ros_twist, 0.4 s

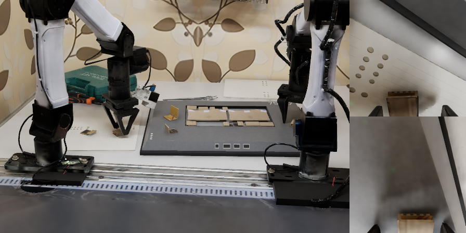R 263 -298 48, 0 1 -100, -31 -95 -1, 52. L 217 179 27, -2 1 -100, -80 -60 1, 54. Camera -973 -93 534, 93 10 -37, 10 -99 0

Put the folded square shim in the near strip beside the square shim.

right_twist: {linear: {x: 0.001, y: 0.000, z: 0.001}, angular: {x: 0.00, y: 0.00, z: 0.00}}
right_gripper: {position: 0.053}
left_twist: {linear: {x: -0.005, y: -0.002, z: -0.027}, angular: {x: 0.00, y: 0.00, z: -0.01}}
left_gripper: {position: 0.054}
